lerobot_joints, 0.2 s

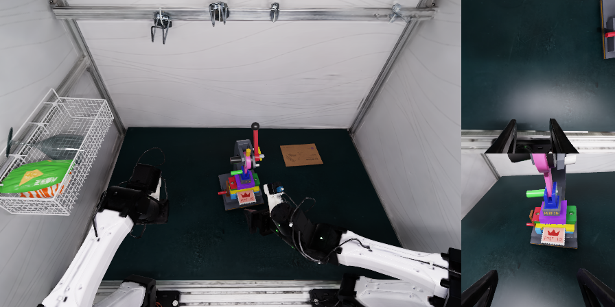R joints 59 65 40 -10 23 32, 231 -45 179, 72 44 -53, 37 -90 -24, 91. L joints -12 60 60 -70 -4 -12, 215 272 180, 34 0 -94, 1 -100 0, 40. Camera -121 56 877, 64 -1 -77, -1 -100 1
{"right_j1.pos": 59.2, "right_j2.pos": 64.7, "right_j3.pos": 39.6, "right_j4.pos": -10.1, "right_j5.pos": 23.3, "right_j6.pos": 31.8, "right_grip.pos": 97, "left_j1.pos": -12.3, "left_j2.pos": 59.9, "left_j3.pos": 60.0, "left_j4.pos": -70.1, "left_j5.pos": -4.1, "left_j6.pos": -11.9, "left_grip.pos": 43}

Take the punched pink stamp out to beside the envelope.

{"right_j1.pos": 63.5, "right_j2.pos": 75.7, "right_j3.pos": 37.9, "right_j4.pos": -3.0, "right_j5.pos": 38.1, "right_j6.pos": 32.8, "right_grip.pos": 100, "left_j1.pos": -12.3, "left_j2.pos": 59.9, "left_j3.pos": 60.0, "left_j4.pos": -70.1, "left_j5.pos": -4.1, "left_j6.pos": -11.9, "left_grip.pos": 43}
